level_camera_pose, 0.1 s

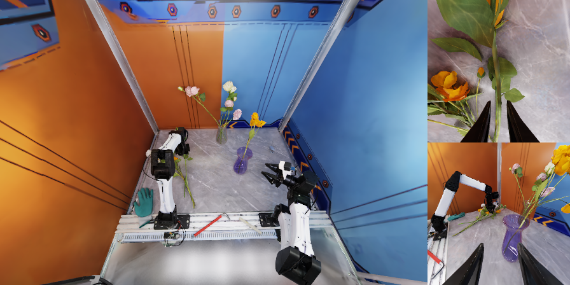R 272 626 336, -83 1 56, 56 -1 83, 55. L -231 822 568, -2 99 10, 97 -1 25, 26. Camera 878, -1 77 64, 100 1 0
R568657334417501556556499583055 L442705392498599510597499525026

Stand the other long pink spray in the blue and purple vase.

R568657334417501555555499583055 L442709391498600508597500525025
